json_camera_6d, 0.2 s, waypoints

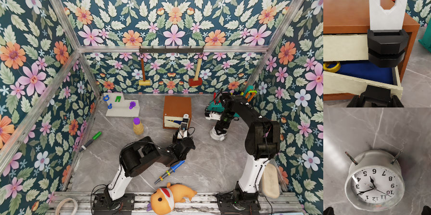R 363 123 935, 1 64 77, 50 -67 55, 93. L 127 136 920, 16 -60 79, 99 12 -11, 35. Camera 889, -1 -64 -77
{"right": {"position": [0.363, 0.123, 0.935], "rotation": [-0.865, -0.383, 0.324, 0.501, -0.670, 0.548], "gripper": 0.093}, "left": {"position": [0.127, 0.136, 0.920], "rotation": [0.028, -0.794, -0.607, 0.987, 0.119, -0.109], "gripper": 0.035}}

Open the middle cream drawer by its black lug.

{"right": {"position": [0.363, 0.123, 0.935], "rotation": [-0.865, -0.383, 0.323, 0.501, -0.670, 0.548], "gripper": 0.093}, "left": {"position": [0.108, 0.153, 0.907], "rotation": [0.087, -0.782, -0.617, 0.925, 0.293, -0.242], "gripper": 0.031}}
